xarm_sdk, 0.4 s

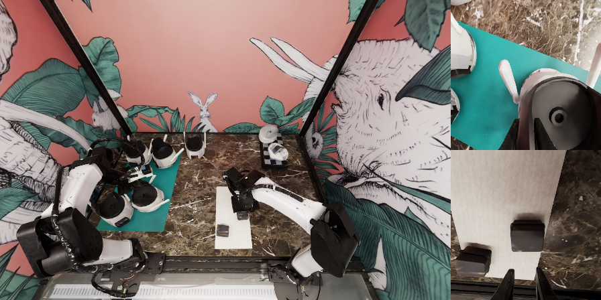R 197 -102 89, -1 0 -100, 19 -98 0, 24. L 268 351 136, 27 -31 -91, -90 -42 -13, 17. Camera -56 -34 795, 64 3 -77, 6 -100 1
right.set_servo_cartesian([196.7, -102.4, 89.5, 179.9, 0.7, 10.8])
right.set_gripper_position(212)
left.set_servo_cartesian([267.9, 351.5, 135.6, -172.1, -23.0, -67.9])
left.set_gripper_position(147)

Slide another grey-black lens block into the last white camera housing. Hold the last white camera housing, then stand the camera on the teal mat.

right.set_servo_cartesian([196.7, -102.4, 89.5, 180.0, 0.7, 10.7])
right.set_gripper_position(211)
left.set_servo_cartesian([254.1, 344.9, 150.7, -177.0, -22.2, -66.0])
left.set_gripper_position(0)
